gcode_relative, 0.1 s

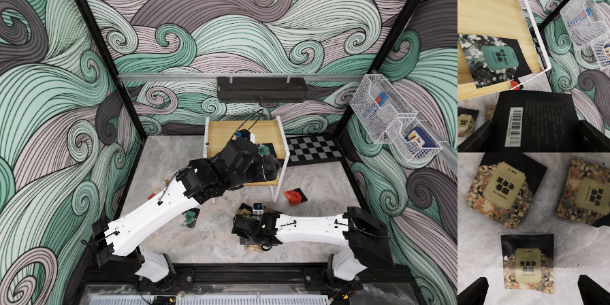R 143 -36 56, 32 0 -95, -1 -100 0, 93. L 236 -36 385, 55 -66 -52, -29 -73 61, 87. Camera -131 74 890, 64 0 -76, 0 -100 0

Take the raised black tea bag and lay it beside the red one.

T1 G91 G1 X0.6 Y-7.3 Z-0.3 A1.3 B-3.9 C0.4 S93.0
T2 G91 G1 X-7.2 Y0.0 Z-9.8 A-2.4 B3.1 C-0.7 S82.3
